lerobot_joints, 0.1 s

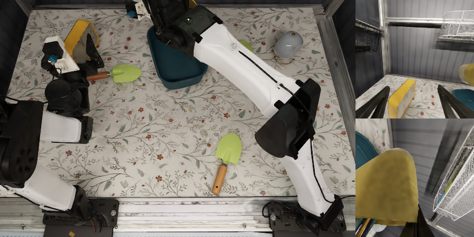R joints 45 137 139 -33 47 -75, 521 51 266, 93 -9 -37, 37 11 92, 4. L joints -1 100 24 87 -12 -2, 419 332 202, 97 19 18, 17 -98 8, 93. Camera 0 37 726, 37 1 -93, 2 -100 -1
{"right_j1.pos": 45.5, "right_j2.pos": 137.1, "right_j3.pos": 138.5, "right_j4.pos": -32.7, "right_j5.pos": 47.2, "right_j6.pos": -74.7, "right_grip.pos": 5, "left_j1.pos": -0.8, "left_j2.pos": 99.7, "left_j3.pos": 23.7, "left_j4.pos": 87.1, "left_j5.pos": -11.8, "left_j6.pos": -2.5, "left_grip.pos": 100}

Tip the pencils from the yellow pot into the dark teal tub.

{"right_j1.pos": 45.3, "right_j2.pos": 136.8, "right_j3.pos": 137.2, "right_j4.pos": -28.8, "right_j5.pos": 47.0, "right_j6.pos": -74.6, "right_grip.pos": 0, "left_j1.pos": -0.8, "left_j2.pos": 99.7, "left_j3.pos": 23.7, "left_j4.pos": 87.1, "left_j5.pos": -11.8, "left_j6.pos": -2.5, "left_grip.pos": 100}
